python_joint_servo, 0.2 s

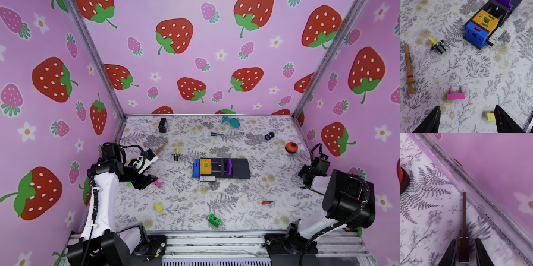R joints -28 92 29 20 9 6, 313 -506 33, 55 -49 -68, -64 -77 3, 22. L joints 17 64 54 -63 39 63, 238 270 183, 41 -53 -74, -79 -61 1, 64. Camera -123 66 883, 64 0 -77, -1 -100 0
right.servo_j([-0.490, 1.606, 0.509, 0.346, 0.164, 0.111])
right.gripper.move(0.022)
left.servo_j([0.305, 1.112, 0.940, -1.093, 0.673, 1.105])
left.gripper.move(0.064)

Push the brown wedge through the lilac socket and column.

right.servo_j([-0.510, 1.633, 0.545, 0.352, 0.134, 0.137])
right.gripper.move(0.021)
